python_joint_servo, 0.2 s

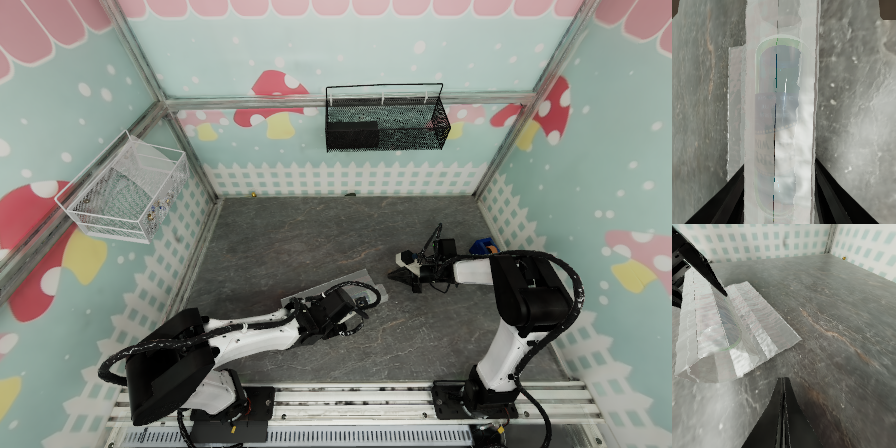R joints 2 110 48 -2 -62 -60, 339 -141 40, 16 89 -42, 98 -19 -2, 0. L joints -58 87 41 -14 -16 20, 222 46 40, 49 -25 -83, -85 -35 -39, 57. Camera -58 45 796, 63 0 -77, -1 -100 0
right.servo_j([0.034, 1.923, 0.843, -0.027, -1.087, -1.040])
right.gripper.move(0.000)
left.servo_j([-1.009, 1.524, 0.715, -0.236, -0.279, 0.357])
left.gripper.move(0.057)

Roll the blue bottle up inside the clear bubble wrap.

left.servo_j([-0.850, 1.565, 0.836, -0.437, 0.053, 0.383])
left.gripper.move(0.042)
